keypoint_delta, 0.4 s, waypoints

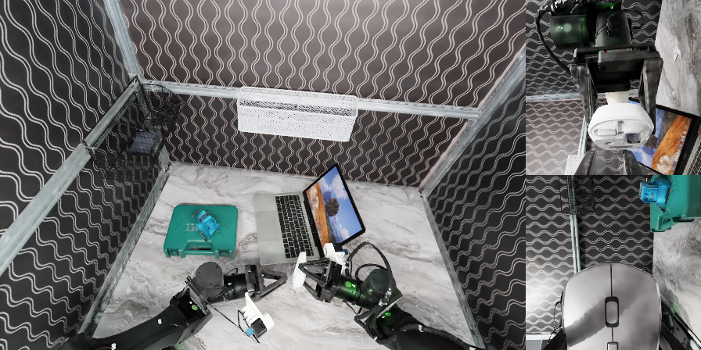R 126 671 273, -93 1 36, 0 100 -3, 58. L 68 661 251, 98 2 19, -2 100 4, 21. Camera 876, 3 74 68, 100 -3 0

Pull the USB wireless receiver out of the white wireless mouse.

R500499499500508502500496502 L504494497498490512496499512
